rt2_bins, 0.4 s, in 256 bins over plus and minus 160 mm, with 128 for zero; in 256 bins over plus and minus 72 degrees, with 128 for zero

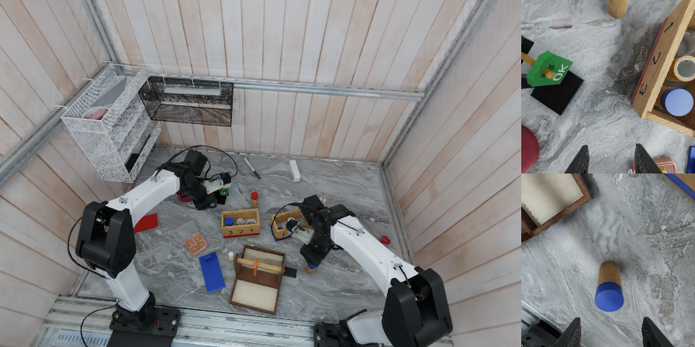R 210 -195 111, 1 1 -100, 79 -62 0, 47. L 370 166 126, 23 -29 -93, -84 -55 -4, 37. Camera -106 -41 880, 64 4 -77, 9 -100 2

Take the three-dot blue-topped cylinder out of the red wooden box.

0 128 128 128 128 128 128 122 108 104 119 128 131 108 156
